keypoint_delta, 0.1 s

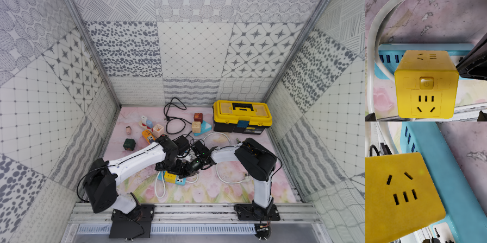R -1 819 278, -77 46 -45, 41 89 22, 0. L -55 741 279, -1 100 -1, 97 1 -22, 82. Camera 868, 1 78 63, 100 -1 0

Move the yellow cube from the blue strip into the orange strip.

R499504501501500500501500500 L502516504511498505503503508
